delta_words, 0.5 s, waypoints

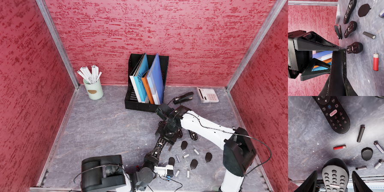R 109 795 367, -23 97 -6, 85 17 -49, 61. L 77 802 315, 46 13 88, -7 99 -11, 20. Camera 910, 1 76 65, 100 -1 0

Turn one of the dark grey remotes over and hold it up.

R right 58 up 48 near 8 tipaway 9 ccw 14 open 1 L up 2 tipnear 13 ccw 3 tipright 25 close 20
